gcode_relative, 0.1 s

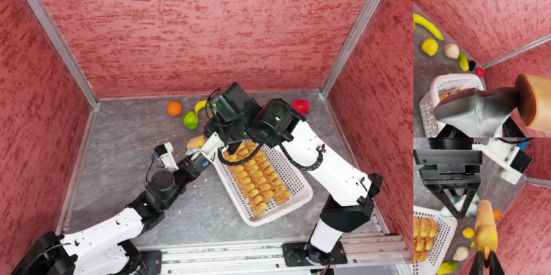R 266 31 334, 38 51 -77, 44 63 63, 5. L 277 65 219, 83 -55 -10, -19 -45 87, 41. Camera -107 44 890, 56 -1 -83, -5 -100 -2

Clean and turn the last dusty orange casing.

T1 G91 G1 X-4.2 Y-8.3 Z5.4 A0.4 B0.5 C-0.6 S0.0
T2 G91 G1 X0.0 Y0.1 Z-0.9 A0.1 B0.1 C0.1 S30.0
